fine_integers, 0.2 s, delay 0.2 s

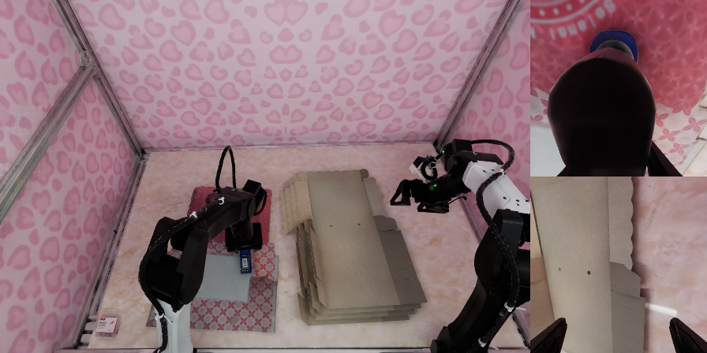R 395 -319 125, 23 39 -89, -1 -91 -41, 89. L 326 154 34, -3 1 -100, 8 -100 -1, 46. Camera -100 65 897, 63 2 -78, -3 -100 -5
39533,-31887,12497,-27084,784,-3093,8900,32561,15400,3416,-31292,-1184,387,4647

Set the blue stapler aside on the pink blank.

39533,-31887,12497,-27084,781,-3093,8900,32562,15446,3516,-31293,-1202,367,2482
